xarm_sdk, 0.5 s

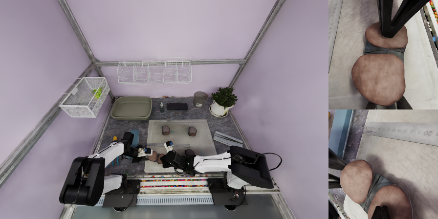R 146 73 39, 34 64 -69, 26 -77 -58, 0. L 158 173 34, -5 -68 -73, -100 6 2, 23. Camera -52 57 795, 63 0 -77, -1 -100 -1
right.set_servo_cartesian([146.2, 72.5, 38.5, -140.2, -25.4, -0.8])
right.set_gripper_position(0)
left.set_servo_cartesian([158.5, 173.0, 33.8, 178.8, -43.4, -92.7])
left.set_gripper_position(216)

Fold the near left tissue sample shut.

right.set_servo_cartesian([143.3, 64.5, 26.9, -143.0, -24.5, 0.6])
left.set_servo_cartesian([158.9, 140.6, 86.8, 179.0, -44.5, -93.5])
left.set_gripper_position(208)
